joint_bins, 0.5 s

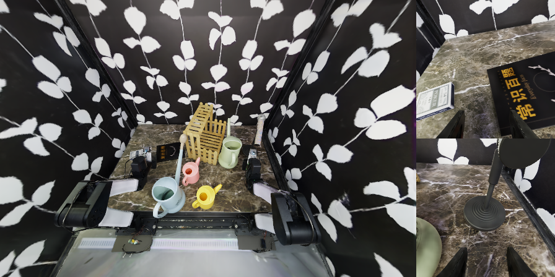R joints 3 78 20 32 18 -1, 355 -346 93, 86 -29 -42, -25 -96 14, 48. L joints -3 87 21 41 -10 9, 381 318 85, 91 13 -39, 5 -98 -21, 51. Camera -55 -58 799, 64 -1 -77, 0 -100 1

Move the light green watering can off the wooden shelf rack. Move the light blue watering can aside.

148 54 141 21 129 143 117 137 93 135 67 180 128 133
